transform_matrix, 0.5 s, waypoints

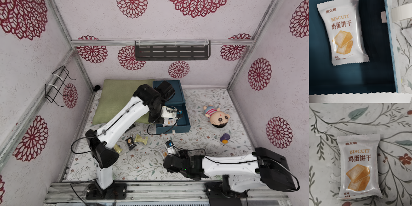R 149 -29 82, 57 29 -77, 46 -89 1, 65. L 279 33 277, 26 -17 -95, -95 14 -28, 40. Camera -128 58 885, 64 0 -77, -1 -100 -1
right matrix: 0.682 0.460 0.568 0.149 0.358 -0.888 0.289 -0.029 0.637 0.006 -0.771 0.082; gripper: 0.065
left matrix: -0.179 -0.950 0.257 0.279 -0.976 0.138 -0.170 0.033 0.126 -0.281 -0.952 0.277; gripper: 0.040

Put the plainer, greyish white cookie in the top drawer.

right gripper: 0.066
left matrix: -0.060 -0.936 0.348 0.330 -0.976 -0.017 -0.216 -0.005 0.208 -0.353 -0.912 0.278; gripper: 0.038
